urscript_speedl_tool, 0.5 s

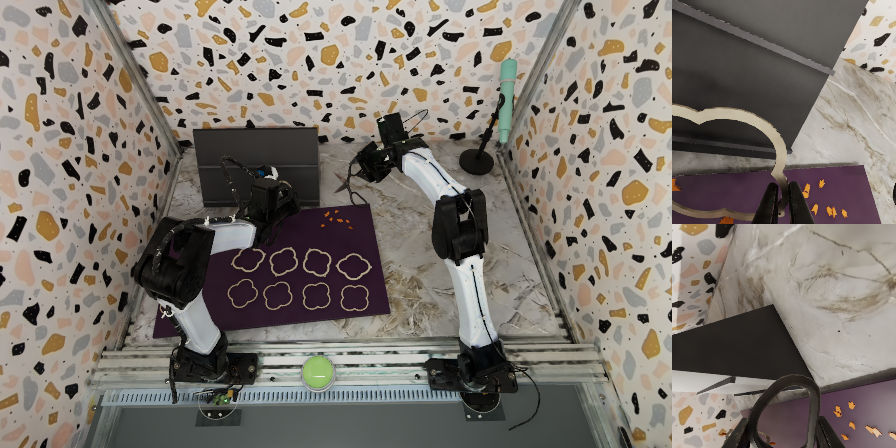R 46 787 740, -57 71 42, 53 70 -48, 39. L -140 811 652, 30 50 81, 86 -51 0, 6. Camera 928, -2 82 57, 100 2 0

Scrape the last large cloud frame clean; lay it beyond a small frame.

speedl(in_tool([0.000, 0.000, 0.000, 0.00, 0.00, 0.00]), a=5) # right
rq_move(255) # right
speedl(in_tool([-0.097, 0.083, -0.028, -0.23, -0.09, 0.65]), a=5) # left
rq_move(255) # left
